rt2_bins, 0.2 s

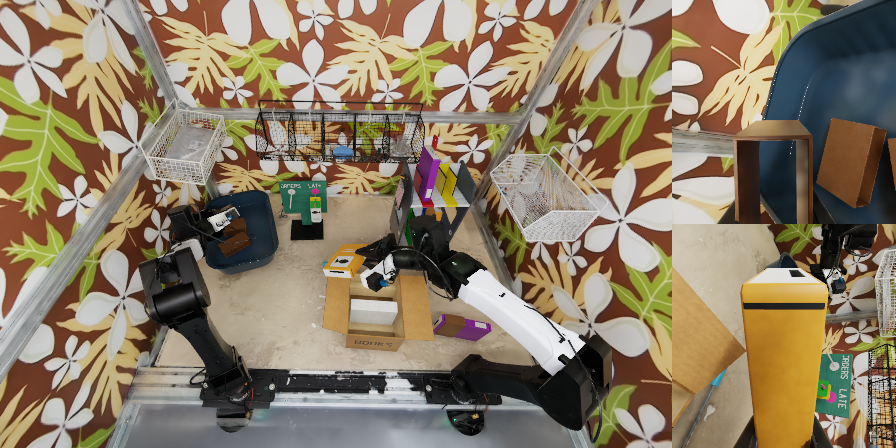R 262 -24 271, 31 84 -44, 44 29 85, 25. L 500 453 147, 90 -13 -41, -43 -42 -80, 29. Camera -130 44 880, 63 0 -77, 1 -100 1

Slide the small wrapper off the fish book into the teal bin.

0 128 128 128 128 128 128 255 128 128 127 128 127 128 188
